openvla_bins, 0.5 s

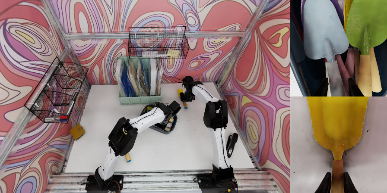R 308 33 1055, 2 41 91, 100 -5 0, 20. L 108 174 885, 2 37 93, 50 -81 32, 31. Camera 872, -2 -63 -78

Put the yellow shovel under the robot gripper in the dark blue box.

123 99 73 126 122 119 17 115 108 90 127 130 133 82
